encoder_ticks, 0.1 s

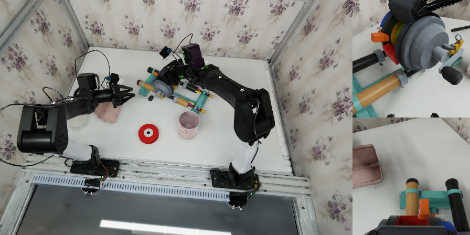R joints 32 107 84 -13 -29 -19, 393 49 209, 34 80 -50, 92 -39 1, 56. L joints 6 80 31 14 65 32, 314 186 152, 44 -86 -25, -89 -46 1, 29. Camera -188 -47 839, 50 3 -87, 9 -100 2
2414,3264,3002,1901,1723,1829,56,2122,2960,2401,2208,2789,2407,29

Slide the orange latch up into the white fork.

2415,3254,3021,1875,1719,1828,44,2122,2960,2401,2208,2789,2407,28
